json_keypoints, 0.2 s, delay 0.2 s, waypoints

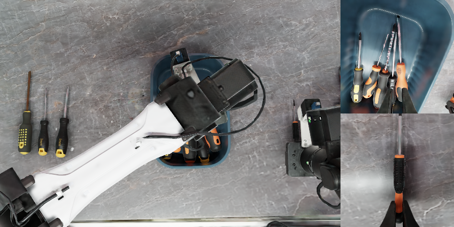R 188 -280 27, 16 -2 -99, 1 -100 2, 10. L 272 -55 93, 18 -10 -98, 25 -96 14, 14. Camera 159 -1 777, 16 0 -99, -1 -100 0
{"right": {"points": [168.1, -277.3, 145.2, 187.6, -264.5, 26.5, 187.9, -295.0, 27.2]}, "left": {"points": [250.5, -43.2, 210.3, 275.7, -71.8, 95.3, 267.3, -39.0, 90.4]}}

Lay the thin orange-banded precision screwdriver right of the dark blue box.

{"right": {"points": [189.4, -273.0, 152.2, 215.6, -261.3, 35.3, 215.9, -281.3, 35.1]}, "left": {"points": [250.1, -41.4, 205.8, 275.3, -67.2, 90.1, 266.8, -34.9, 86.0]}}
